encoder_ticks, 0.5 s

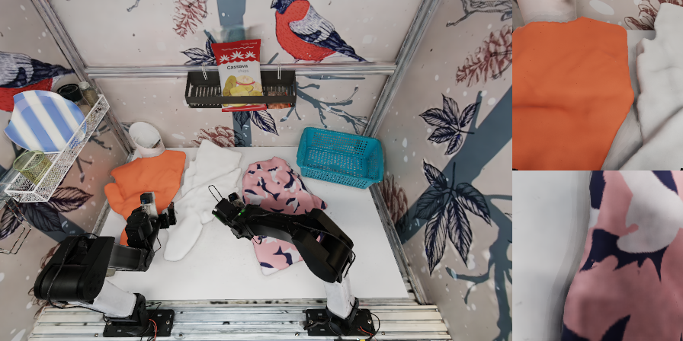R joints 53 112 75 -37 32 22, 319 -30 53, 56 -12 -82, 32 -88 35, 67. L joints -1 89 14 58 -5 -1, 367 313 86, 95 7 -30, 7 -100 -2, 90. Camera -120 -56 879, 64 0 -77, 0 -100 -1
2651,3317,2903,1626,2407,2300,67,2033,3057,2206,2708,1994,2036,90

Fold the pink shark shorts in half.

2655,3324,2914,1619,2411,2305,66,2033,3057,2206,2708,1994,2036,90
